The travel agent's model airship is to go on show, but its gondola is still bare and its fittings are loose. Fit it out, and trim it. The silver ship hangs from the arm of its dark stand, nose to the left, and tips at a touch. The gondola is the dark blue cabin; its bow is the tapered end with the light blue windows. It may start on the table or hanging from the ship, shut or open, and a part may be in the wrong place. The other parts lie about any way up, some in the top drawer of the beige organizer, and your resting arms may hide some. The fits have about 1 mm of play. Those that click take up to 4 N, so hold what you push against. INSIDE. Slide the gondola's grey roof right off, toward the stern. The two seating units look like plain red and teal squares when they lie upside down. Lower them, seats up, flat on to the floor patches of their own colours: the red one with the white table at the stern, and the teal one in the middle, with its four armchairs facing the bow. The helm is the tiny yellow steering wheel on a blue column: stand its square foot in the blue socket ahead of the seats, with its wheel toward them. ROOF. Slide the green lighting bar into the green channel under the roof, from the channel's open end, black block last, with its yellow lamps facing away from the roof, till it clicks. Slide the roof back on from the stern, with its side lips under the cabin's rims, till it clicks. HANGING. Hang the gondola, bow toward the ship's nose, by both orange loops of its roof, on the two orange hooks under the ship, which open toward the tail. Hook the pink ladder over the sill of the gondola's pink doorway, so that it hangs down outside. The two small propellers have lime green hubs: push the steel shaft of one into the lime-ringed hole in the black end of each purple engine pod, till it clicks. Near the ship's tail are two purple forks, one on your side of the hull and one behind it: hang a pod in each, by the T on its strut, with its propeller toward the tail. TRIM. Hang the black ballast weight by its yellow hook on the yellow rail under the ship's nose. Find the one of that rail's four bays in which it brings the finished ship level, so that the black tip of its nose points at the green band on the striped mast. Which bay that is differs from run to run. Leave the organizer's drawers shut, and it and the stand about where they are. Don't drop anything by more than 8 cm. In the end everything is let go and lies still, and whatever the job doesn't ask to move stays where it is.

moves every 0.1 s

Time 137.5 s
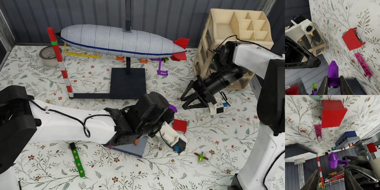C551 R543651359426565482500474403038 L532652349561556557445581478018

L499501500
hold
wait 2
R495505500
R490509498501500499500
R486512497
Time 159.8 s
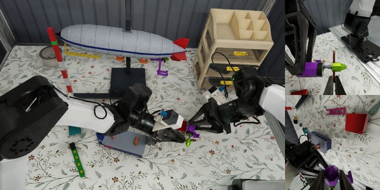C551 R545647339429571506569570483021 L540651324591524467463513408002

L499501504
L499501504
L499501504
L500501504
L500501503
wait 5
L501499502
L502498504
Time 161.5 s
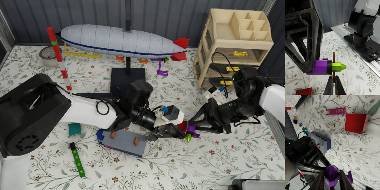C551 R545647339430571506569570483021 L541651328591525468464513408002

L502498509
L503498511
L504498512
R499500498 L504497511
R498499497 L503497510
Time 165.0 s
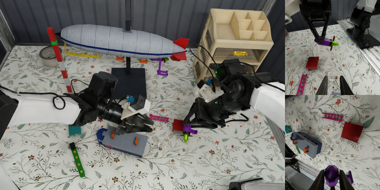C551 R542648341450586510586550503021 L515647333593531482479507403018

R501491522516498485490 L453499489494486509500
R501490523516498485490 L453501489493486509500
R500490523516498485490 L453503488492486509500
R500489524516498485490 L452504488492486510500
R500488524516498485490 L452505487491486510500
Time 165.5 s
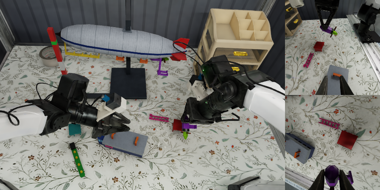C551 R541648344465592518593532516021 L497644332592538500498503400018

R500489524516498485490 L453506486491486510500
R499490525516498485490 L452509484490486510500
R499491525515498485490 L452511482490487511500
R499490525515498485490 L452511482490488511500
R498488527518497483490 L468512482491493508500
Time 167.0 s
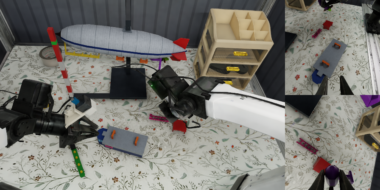C551 R535645359515577562578452540021 L476645328585551515521494402018

R497484527523495476490
R498486525522495476490
R498486525522495476490
R497483525522495477490
R495482524523494477490
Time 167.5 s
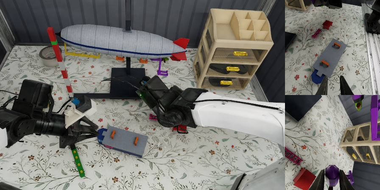C551 R533645364525559577558428537021 L476645328585551515521494402018

R494481523523494478490
R493480523523495478490
R492478523523495479490
R491477522524495479490
R491476520523495481490
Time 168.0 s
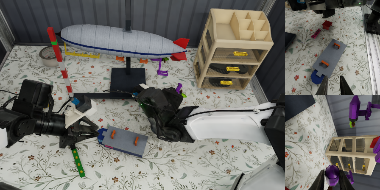C551 R531646371527533590526407526021 L476645327585551515521494402018

R491474518522496485490
R492471516520497489490
R494470514519498491490
R496472513519499491490
R497476512518498491490
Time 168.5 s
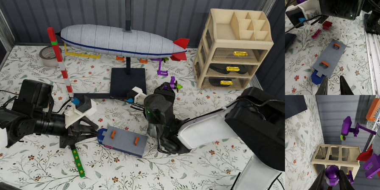C551 R527644375522513597503401512021 L476645327585551515521494402018

R500478509514499495490
R503478506511500500490
R503478504509501503490
R503485502507502504490
R503489502505502504490
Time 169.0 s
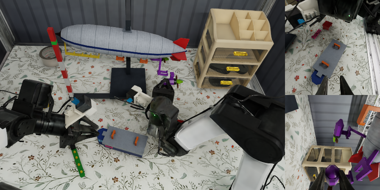C551 R527640377521504598498400505021 L476645327585551515521494402018

R503492502504502504490
R503495502503501503490
R502497502502501502490
hold
hold
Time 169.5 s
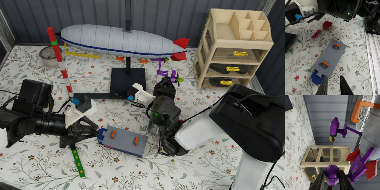C551 R527638377522501597501400501021 L476645327585551515521494402018

hold
hold
R496498500
R494496499
R491494498500500501490
R491493498
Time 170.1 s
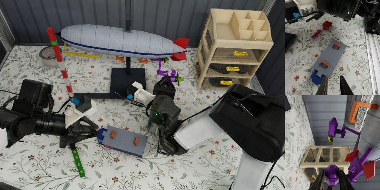C551 R527637377523501597502400500021 L476645327585551515521494402018

R492495498
R494497498
R497498498
R497498498
R496497498
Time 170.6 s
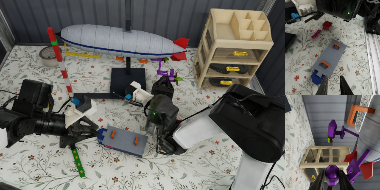C551 R526637377523501597501400501021 L476645327585551515521494402018

R496497498
R497497499
R499497499
R500497500
R500496500
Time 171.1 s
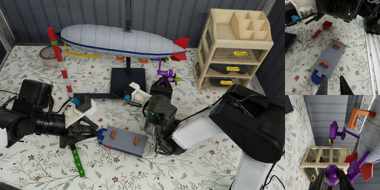C551 R525637377523502597500400502021 L476645327585551515521494402018

R500496500
R500497500
hold
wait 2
R499499499
R499499498
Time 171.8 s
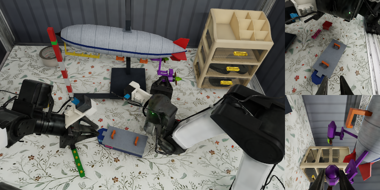C551 R525637377523502597501400501021 L476645327585551515521494402018

R499499498
hold
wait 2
R499499500
R498499500
R496499500
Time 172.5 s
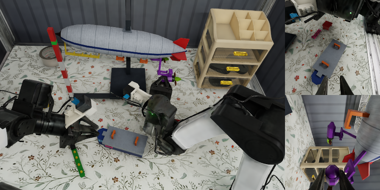C551 R524636376523501597502400501021 L476645327585551515521494402018

R495499500
R495500500500499499490
R495501500
R495502500
R493502500
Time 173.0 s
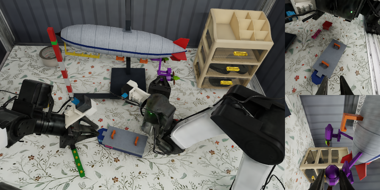C551 R523635376522501597503400500021 L476645327585551515521494402018

R493503500
R493504500
R492504500
R490504500
R489503500
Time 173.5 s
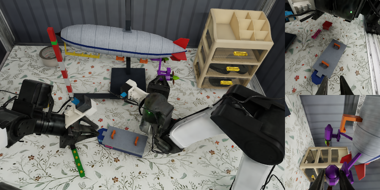C551 R522634376524501597503400500021 L476645327585551515521494402018

R488503500
R490503500
R491504500
R492504500
R492504500
R493504500
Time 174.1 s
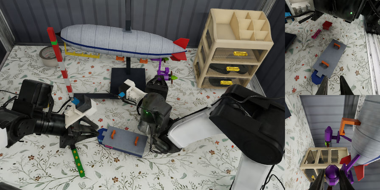C551 R521634376524501597503400500021 L476645327585551515521494402018

R493504500
R495504500
R498504500
R499504501
R500503501
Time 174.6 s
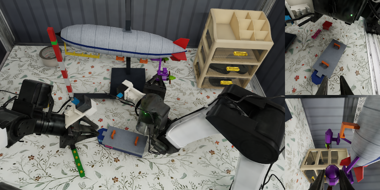C551 R519635376523501597502400500021 L476645327585551515521494402018

R500503501
hold
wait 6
R500503500
R500504501
R499506501
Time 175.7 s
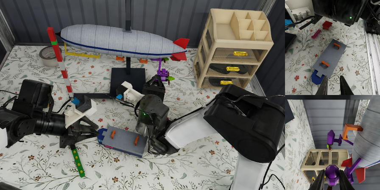C551 R519636376522501598501400501021 L476645327585551515521494402018

R499505502
R499502501
hold
hold
hold
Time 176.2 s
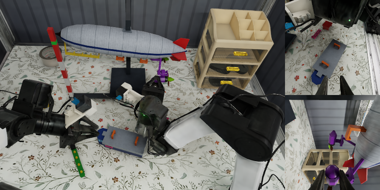C551 R519637376522501598501400501021 L476645327585551515521494402018

R500499500500500501517
R500499500500499501517
R500499500500500501513
hold
hold
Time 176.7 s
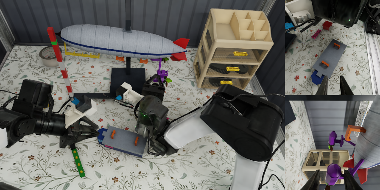C551 R518637377521501598501400501037 L476645327585551515521494402018

hold
hold
hold
hold
hold
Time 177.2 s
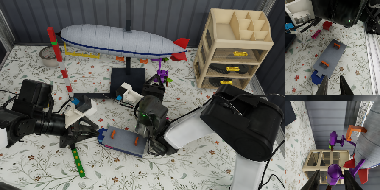C551 R518638377521502598501400501037 L476645327585551515521494402018

R500498500
R500498500
R500498500
R500498500
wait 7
R499499494 L498508506501504506540
R498499488 L497516511503507512540
R497500482 L496520516505511516529
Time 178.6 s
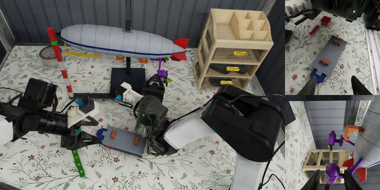C551 R518636375522501598502400501037 L476649329582556510517492402059

R496501477 L495519519508513518509
R504503469499500499500 L494518518509515518500
R512504464498500499500 L493520517508516518500
R527502466497500500500 L492519513507516517500
R536500471497499501500 L492517511505516515500
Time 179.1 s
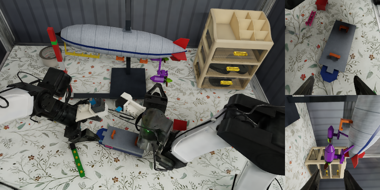C551 R520635364519502598504400501037 L475657336571571500500500400066

R540503477496499501500 L493514509504515514500
R536507480495499500500 L493512507503514512500
R530511483495498498500 L493511505503512510500
R524514486494498496500 L493509504502510509500
R520515488494498495500 L494507503501509508500
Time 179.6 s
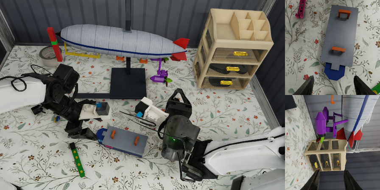C551 R534631356518504598509400503037 L473663339562578492486502401066

R516514491495497495500 L496505504501508507500
R513515493495498495500 L496503503500506506500
R508516496496498495500 L496505502500507506500
R503515498496499495500 L495506503499507506500
R502514499496499495500 L495507503499508507500
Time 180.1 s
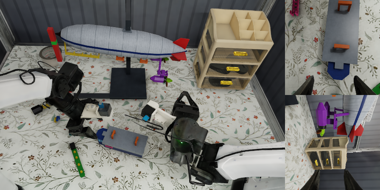C551 R537632354517506598509401505037 L473665341557581489478502402066

R502513500497499496500 L495507504499509507500
R502511500497499497500 L495506503499509507500
R502510500498499497500 L495504501499507506500
R501509499498499497500 L496502499499505505500
R501507499 L496501497499503504500
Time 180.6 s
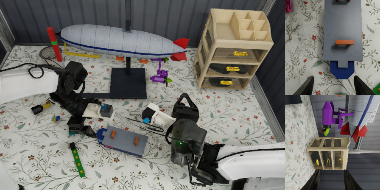C551 R538634354516508598506400507037 L472667343552584485471501404066

R500504500 L496500498499502503500
R500502500 L497500498499501503500
L497499498499501503500
L497499499
hold
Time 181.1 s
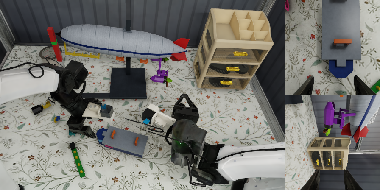C551 R537635354515508598506400508037 L472667342550585484470500405066

hold
hold
hold
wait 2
L502503498
L504505495
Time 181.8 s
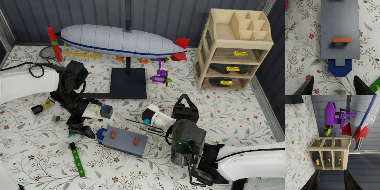C551 R538635354515508598506400508037 L472667342549585483469499405066

L505507493
L503507493
L502507493499499499500
L502507494
L503508493
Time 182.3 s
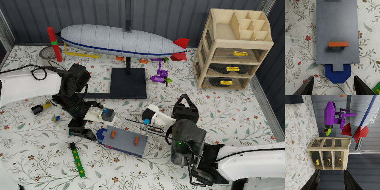C551 R538635354515508598506400508037 L473669340549585483468499405066

L504507492
L504504494
L502502496
L501501497
L501501497
